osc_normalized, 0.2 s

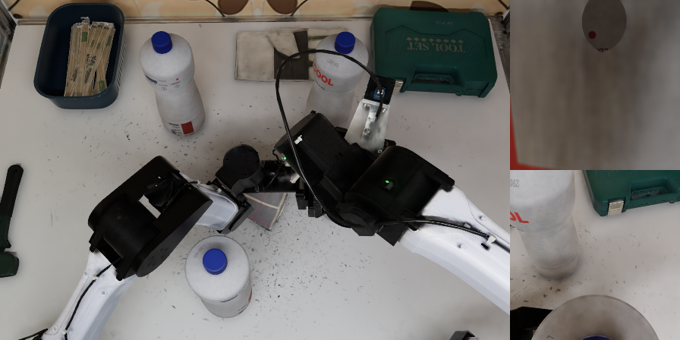R 306 -149 252, 72 -26 -64, -31 -95 3, 30. L 307 -154 131, -5 -99 15, -100 6 4, 77. Camera -1 -2 854, 40 1 -92, 0 -100 -1

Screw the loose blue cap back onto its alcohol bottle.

[0.001, -0.002, 0.000, 0.000, -0.002, -0.008, 0.70, 0.007, -0.005, -0.002, -0.002, -0.006, 0.018, -1.00]
